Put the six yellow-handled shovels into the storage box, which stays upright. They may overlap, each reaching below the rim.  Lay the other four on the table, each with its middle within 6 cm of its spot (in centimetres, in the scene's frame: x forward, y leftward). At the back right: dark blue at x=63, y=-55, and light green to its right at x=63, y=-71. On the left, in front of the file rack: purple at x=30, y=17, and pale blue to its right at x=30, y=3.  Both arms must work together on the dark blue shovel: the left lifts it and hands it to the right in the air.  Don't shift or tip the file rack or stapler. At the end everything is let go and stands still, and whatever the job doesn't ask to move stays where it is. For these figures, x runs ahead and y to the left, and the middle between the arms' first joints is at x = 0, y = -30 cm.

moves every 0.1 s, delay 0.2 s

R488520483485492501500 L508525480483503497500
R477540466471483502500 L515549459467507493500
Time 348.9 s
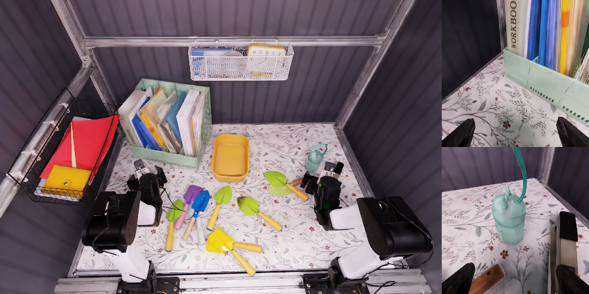C551 R597704377527539588595502470087 L417701381458529586589499545087

R466529454468476503500 L523542436461510490500
R460513448470472503500 L528524423462511489500
R458499447473470502500 L532506417466511488500
R455494448474469501500 L534501415467512489500
R455495450474468499493 L533508413464512489489
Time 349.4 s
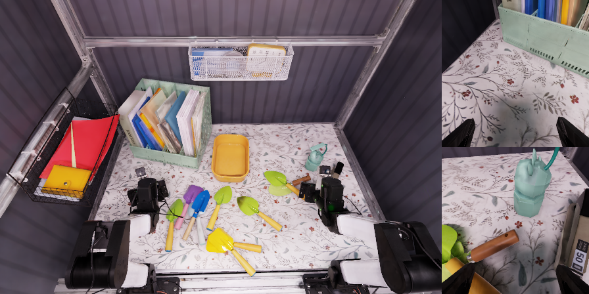C551 R588705366506560580600500493087 L424704363470557577594503535087

R456494451475468497493 L531509414463511491489
R457497450475468495489 L531506419466510492483
R458499451476468493493 L530503422468510493488
R458501452478469491486 L527506428471509495482
R460502454479469490490 L525506434473509496488
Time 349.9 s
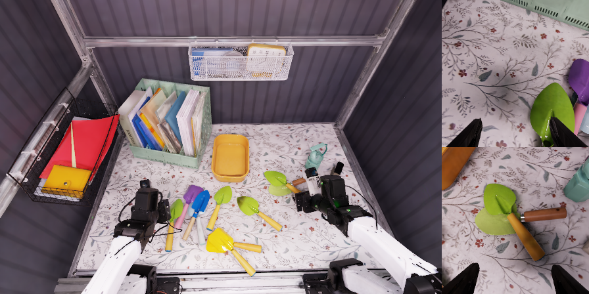C551 R569700350479579557594500534071 L438702334491583555599500516063

R461504457481471489484 L521507445478508498485
R463506460483472488489 L517504455482507499491
R467506465486476489487 L512501468487505500492
R473505470489479490492 L509497478491504500500
R482502479493485492492 L504495487495501500500
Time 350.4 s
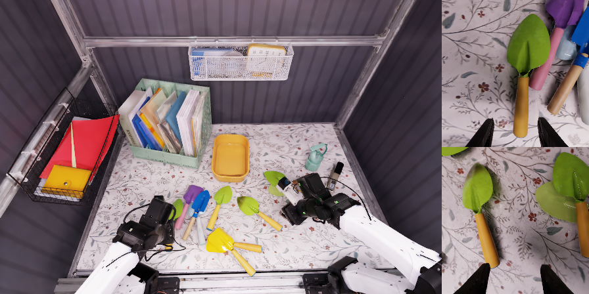C551 R552702337473592529574500567048 L448705317499594535600501501044

R486500486496489494500 L501494492
R493498492498494496500 L499494496
R497497496499497498500 L499494497
R500496498 L500493498
R500496499 L500493498
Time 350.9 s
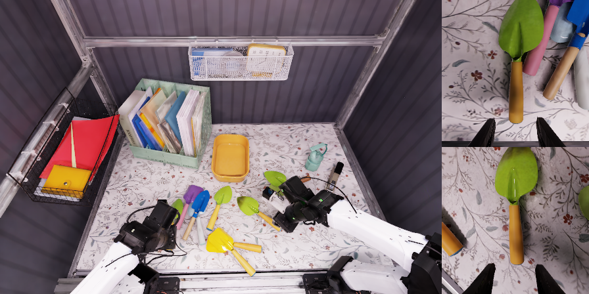C551 R547703332475594522566500575042 L448705315499594533600501500043

R500496499 L500494499
R500496499 L499497499
R500496499
R500497500
hold
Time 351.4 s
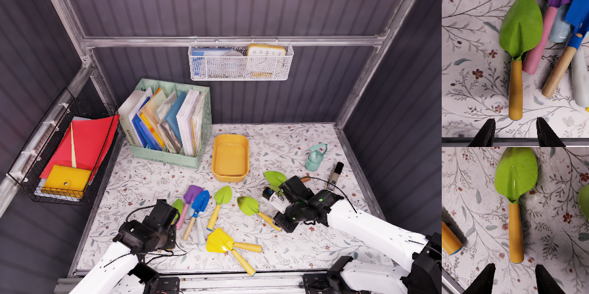C551 R547703332476595522566500575042 L448704314499595532600501501043

hold
hold
hold
R491503509504498503500 L506503512505503497500
R483507519508497506500 L512507524510505495500
R482522519506496504500 L511522525509505496500
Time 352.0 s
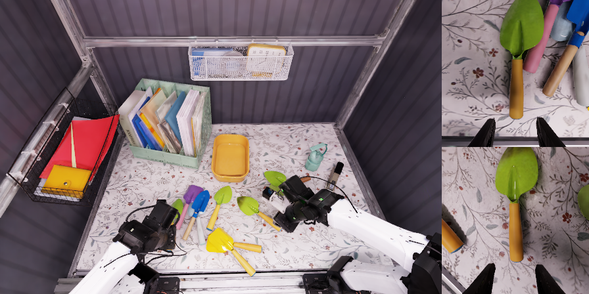C551 R547702332476595522566499576042 L448704315499595532600500501043

R484538514502496502500 L506538520505505499500
R491546505498497499500 L501544511500503501500
R494544501497498499500 L499542508498503501500
R495532499498499500500 L500532505498502501500
R496525498499499500500 L500525503498502500500
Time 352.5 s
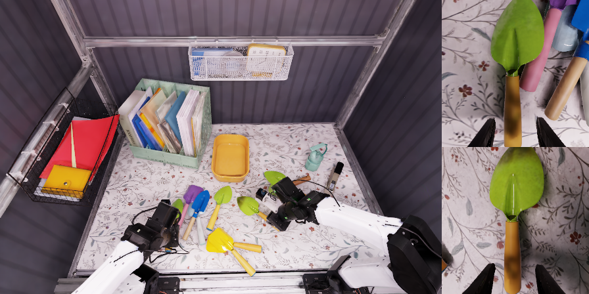C551 R543715337476595521562498578042 L449716320500594534600500499043

R498516498 L501515501
R500511498 L501510500
R501509497 L500507499
R502509496 L499508497
R503509495 L499508496
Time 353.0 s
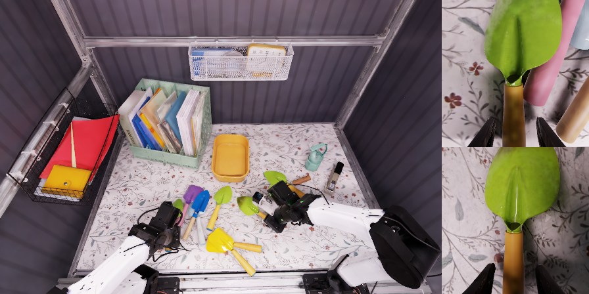C551 R541718337475594522562498579042 L449719321500594533600500499043

R503509495 L499508496
R503508495498501500460 L499507496499502501460
R501505497498501500460 L500504499500501500460
R500502499499500501478 L500502500500501500478
R500502499499500501478 L500502499500500500478
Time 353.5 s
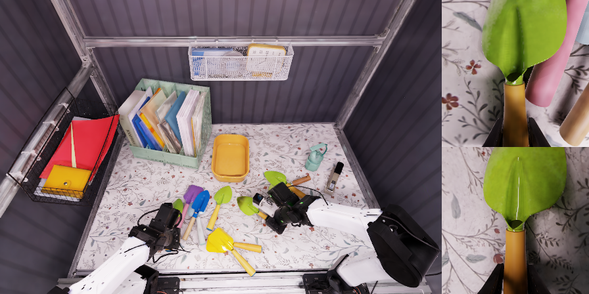C551 R542720336476595521562498579023 L449721320501595532600500497023

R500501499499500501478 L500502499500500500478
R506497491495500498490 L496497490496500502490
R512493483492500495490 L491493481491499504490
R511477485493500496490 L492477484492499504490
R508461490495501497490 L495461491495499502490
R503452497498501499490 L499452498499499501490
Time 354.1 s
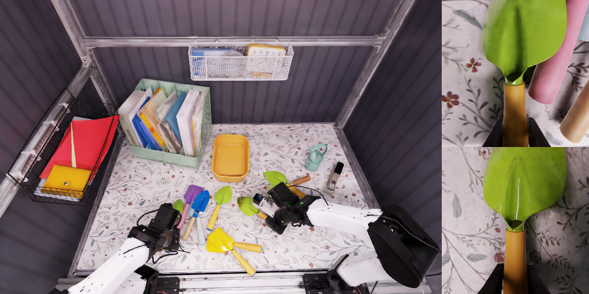C551 R543719335477596518561500579023 L448720318500596529600501497023

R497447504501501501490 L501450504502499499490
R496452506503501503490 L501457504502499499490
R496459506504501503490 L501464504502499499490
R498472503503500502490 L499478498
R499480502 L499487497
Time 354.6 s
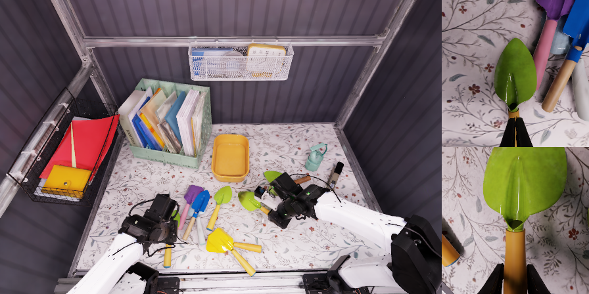C551 R542704336476595519562500579023 L449703321501594533600500497000

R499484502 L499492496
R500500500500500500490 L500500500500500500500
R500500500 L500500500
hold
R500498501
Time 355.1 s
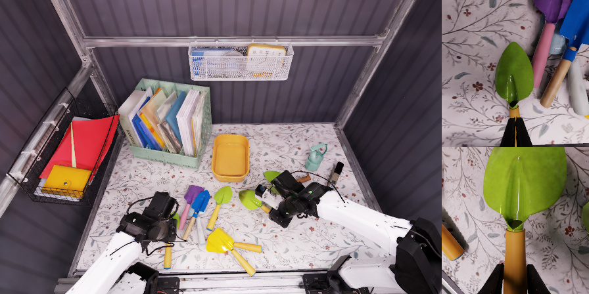C551 R543703335477596518562500579023 L449703320501595532600500497000

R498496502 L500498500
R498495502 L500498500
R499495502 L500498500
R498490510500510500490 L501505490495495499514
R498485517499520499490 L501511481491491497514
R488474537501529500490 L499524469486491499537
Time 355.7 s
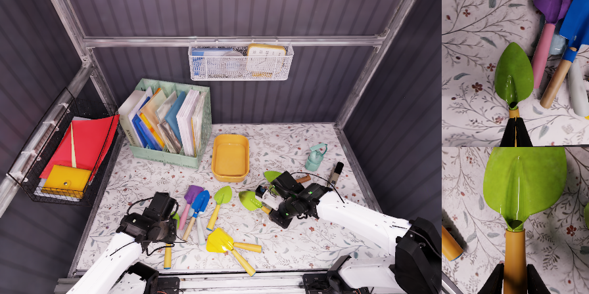C551 R543704335477596518562500578023 L449703320501595532600500497002

R479464553504534501490 L497536460482493501527
R471463564505537501490 L498540469485495501520
R469468568505539500490 L501539484491495500507
R472480565503540498490 L500530493495495500500
R477489562502540496490 L500524497496496500500
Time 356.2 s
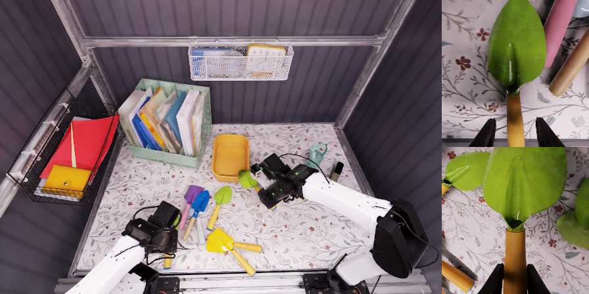C551 R532694354483595527586501551023 L448715310500598517600500503045

R477494562503538495490 L500512500498497499500
R474494564504537496490 L501506501
R462497574510531502490 L501502501
R453500582515525507490 L500501498
R471523558511517504490 L499502497
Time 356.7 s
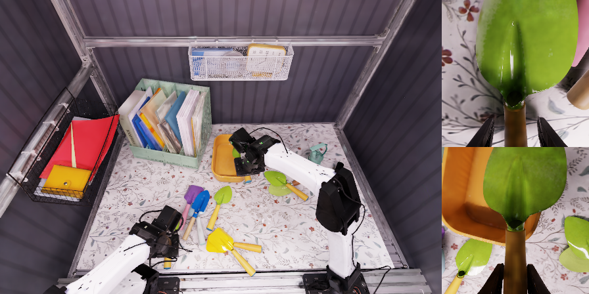C551 R513693386495593537600502508023 L449721309500599515600500504045

R491544532505511499490 L498502496
R510553507499507495490 L498502497498498501460
R512551503499505494490 L498502497499498501460
R511539505500504495490 L494495488495499503475
R509528507502504496490 L490488480491499505479
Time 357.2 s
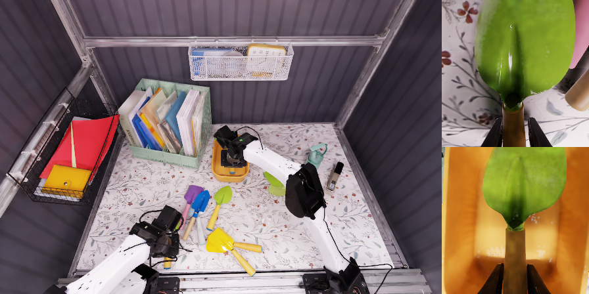C551 R509711393499593537600502498023 L449721310500599514600499506022

R508514508503504497490 L491473483492499504479
R507505508504503498490 L494459490495500503479
R507501509504503498490 L499452500501500500490
R507501508503503497490 L502451505503500499490
R507498508503503497514 L502459505503501499490
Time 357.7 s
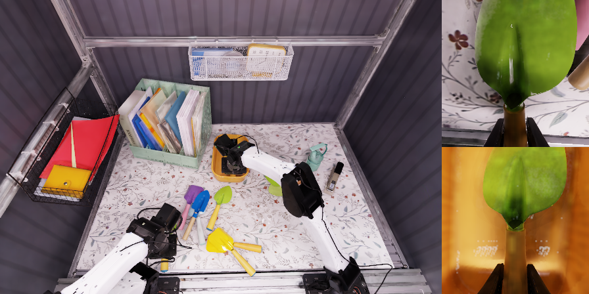C551 R509717393500593536600501498023 L448712307497599510600502507022

R507498507503503497513 L503466505503501499490
R506498506503503498511 L502478503
R503499505 L501487501
R502500503 L500492501
L501492502
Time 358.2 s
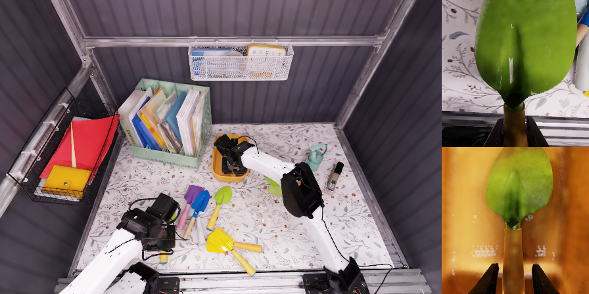C551 R510716394502592539600499496035 L448702309499599513600500507022

L502492503
L502492503
L502493503
L501495503
L500497502
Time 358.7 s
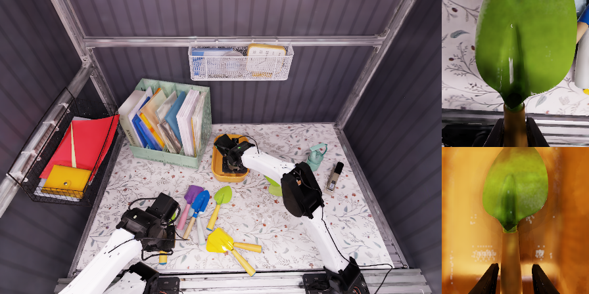C551 R511716395503592539600499495035 L449700309499599513600500506022

hold
hold
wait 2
R506493491496499497500 L505496513503500500490
R513487482492500494500 L512493525505501500490
R506464487495496495500 L522487541506502500490
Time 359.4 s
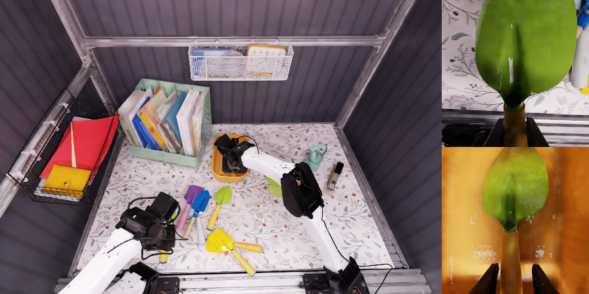C551 R511716395503592539600499495035 L449699309500599514600499506022

R498444494499493498500 L530485553506503500490
R501432498505487500500 L536485563507503500490
R510433496507482500500 L539485568508504499490
R538460476503476493500 L540487569508504499490
R556476465501473490500 L540490569508504499490
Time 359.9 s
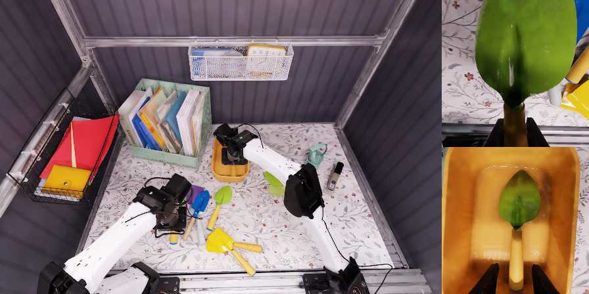C551 R510700395501591542600498502035 L460694327499599517600501502022

R567488461501471488500 L540497567506505500490
R563492466503470489500 L539500565505506501490
R557495468505468490504 L538503565505507502490
R555496467506466491500 L537504564505507502490
R555497466506466491500 L536505563504507502490
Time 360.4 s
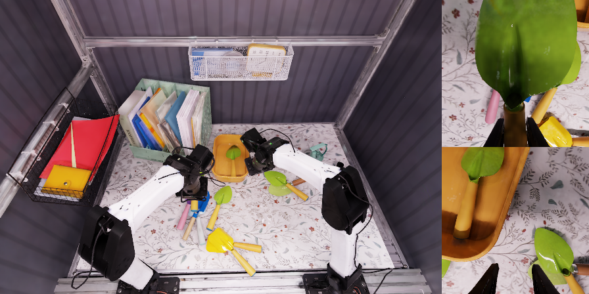C551 R538698380504592538593483531036 L475691354500597522600501498022

R555497467506467492500 L536506561503507502490
R552498468507471493500 L538505564504507502490
R549500468506473494500 L539506565505506501490
R540501473505478495500 L542512569508505499490
R533501477505482496500 L543520572511505497490
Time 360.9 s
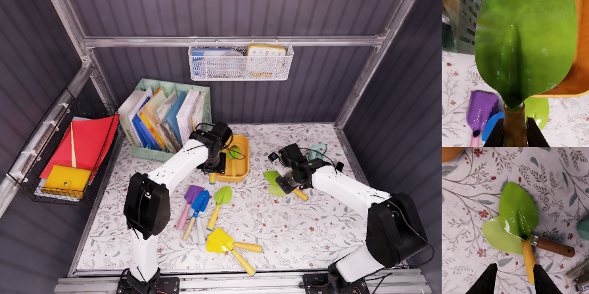C551 R565700366503591542577471557038 L492691382503595530600500492022

R522501483504486498500 L527542548507504499490
R516502484503490499500 L512560526502503502490
R506500490503492500500 L500564506497502504490
R499500493502494501500 L498560504497502503490
R495499495501495502500 L497549503498501503490
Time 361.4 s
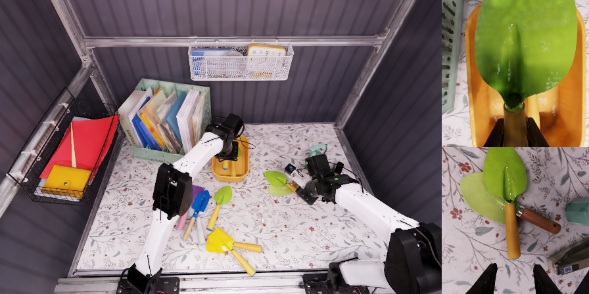C551 R577701360503589545569466563038 L501703398505593535599499490022

R495499495501496502500 L496541502498501502490
R495499495501496502500 L497529504
R496499495501496502500 L497521505
R496500495501497502500 L498518504
R497500496 L497518503
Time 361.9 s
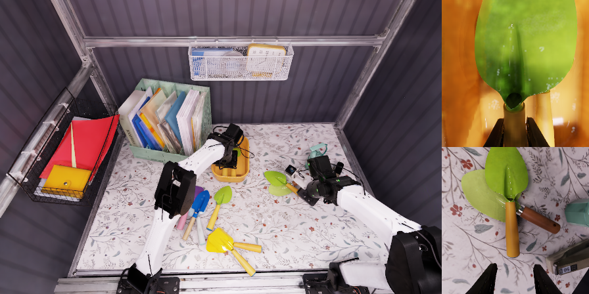C551 R576700359501589546567466565038 L501712398504594533599500489022

R499501498 L497519502499501502514
L497519501499501502513
L497518500499501502512
L497514499
L498507500
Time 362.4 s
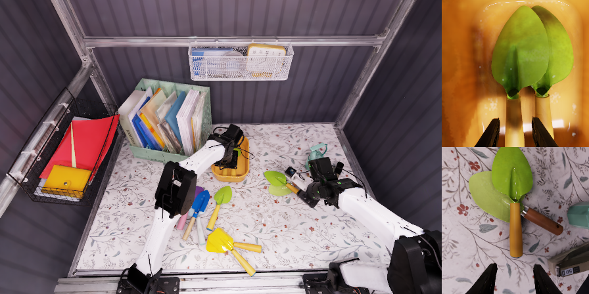C551 R576700358499589546567466567038 L502715398504594534599500488034

hold
hold
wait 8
R499503510503498500500 L494492489495500503500
R498506520506496500500 L488485478490500505500
R500518522504496500500 L496457491497500501500
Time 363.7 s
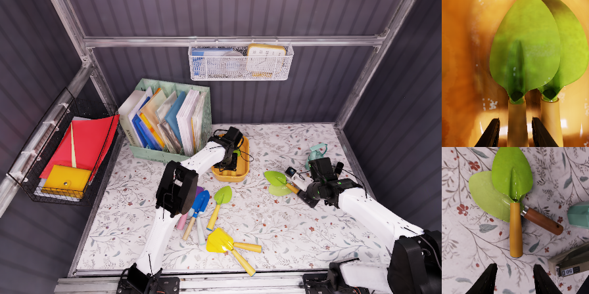C551 R576700359499588547567466566038 L501717397502595532599502488034

R500530519501497499500 L507432508507501496500
R500532515 L506423503513502493500
R498528514 L499425489515503492500
R498522515500498501500 L481452455509504496500
R497521514 L474469439508505497500
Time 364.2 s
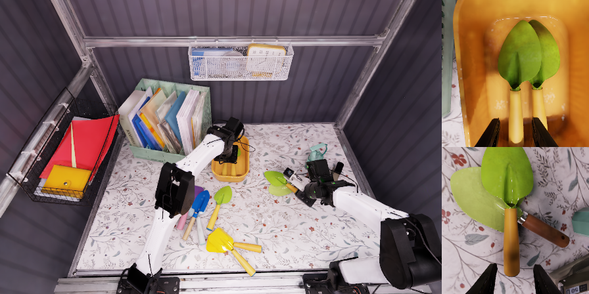C551 R577710364499588547565464567038 L499701396504594535599501487034

R498520509498499501500 L472485431507506497500
R497518506 L474492434508507497500
R498513503 L475495437509507497500
R498509502 L475495438509507497500
R498506500 L473496437508506497500
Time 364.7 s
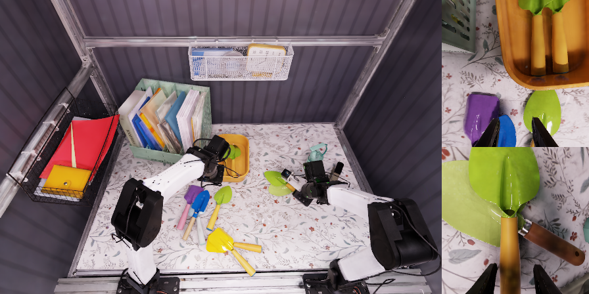C551 R577716367499588547565465568038 L482700362504594535598503481034

R498506500 L471498435507506497500
R498507499 L468501433506505498500
R498507499 L467504431504505499500
R499506498497499500462 L469505435504504499500
R499503499498499500462 L469507438504503499500
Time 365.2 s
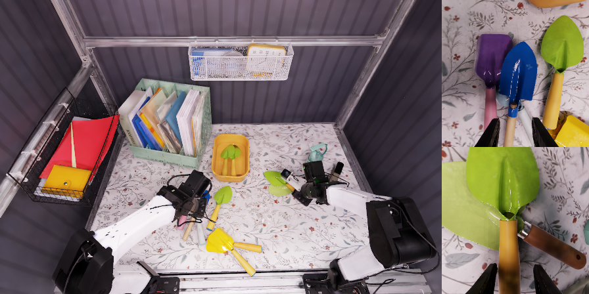C551 R577717367499588547565465568038 L470701336508592539597503474034

R501498491494500499478 L474506449503502499500
R502495482490500498478 L479505457503502498500
R502479484491500498478 L487504470502502498500
R503464487494500498490 L492504477502502498500
R503454494498500499490 L494504487
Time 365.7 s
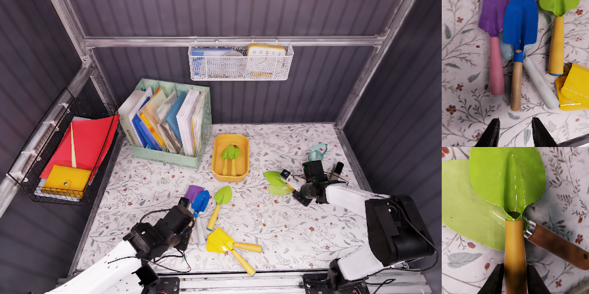C551 R577716365499591541564469570023 L462702316516588546594501466034

R501446503503500500490 L496504493
R500450508505500500490 L496503497
R499457509505500500490 L498502498
R499471505504500500490 L498502498
R500480502 L499502498
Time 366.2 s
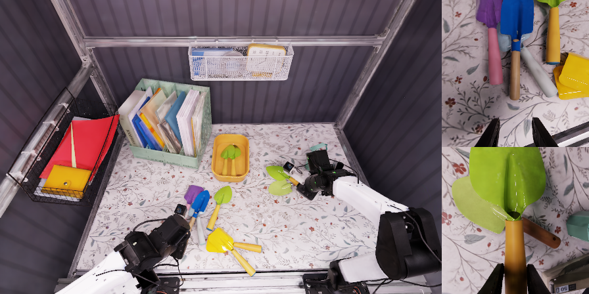C551 R576702367498590543564468570023 L461702314516587546594501466034

R501485501 L499502498
R501486502503501500490
R500485504504500500490
R500485504504500500490
R500486505504500500490
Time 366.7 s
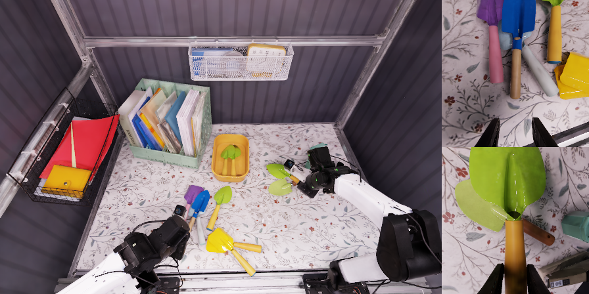C551 R577700366499591542564468570023 L461703314516587546594500467034

R500489505503501500490
R500495503
hold
hold
hold
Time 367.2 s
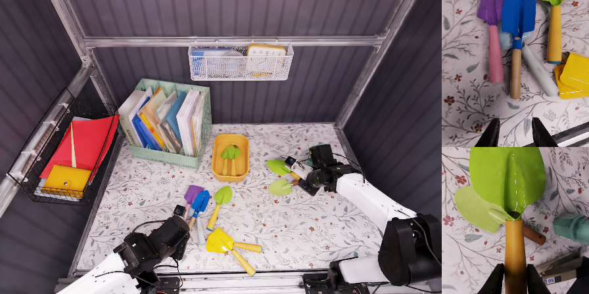C551 R577696367498589545564466569023 L461703313516587546594500467034

hold
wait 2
R495500499497512503490 L512500511504504496500
R489499498495524506490 L524501522509509492500
R467493507495530509490 L522516528508508493500
R449491514495531511490 L517529529506506495500
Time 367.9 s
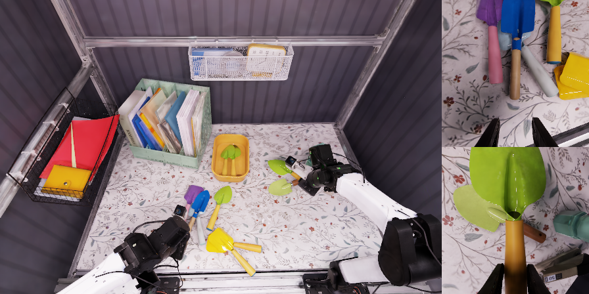C551 R574695368501590544572469561023 L462705316519586548594500465034

R435492520496532511490 L511535523502504498500
R432494521497533511490 L510533518500504499500
R434500520497535511490 L511521515500504498500
R437504518497535510490 L509514512500503498500
R439508517498536508490 L509504510502503496500
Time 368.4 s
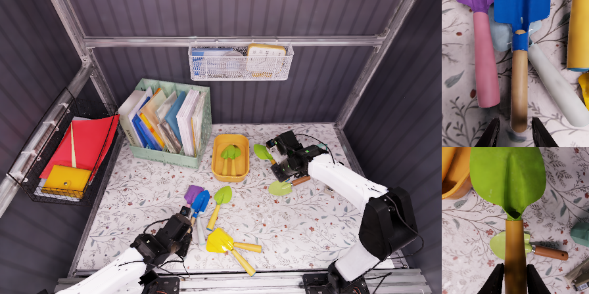C551 R548690377500591542590482539023 L461720320514589544593502464034

R441510515498536506490 L509499508503502496500
R431507525503531509490 L507498505502502497500
R421504535508526513490 L506498504501502497500
R436521534508519510490 L505498503
R455540527506514506490 L505499503
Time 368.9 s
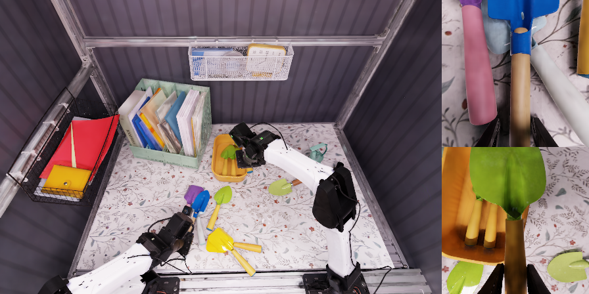C551 R515689388500589545600497505023 L462722321515588544593502464034

R486558512500510499490 L504499502500502498466
R502562507498507496490 L503499501500501499466
R508550502498504495490 L496497493496501503483
R509540501499503495490 L489495485492500506483
R506528502500502496490 L490478488494500505483
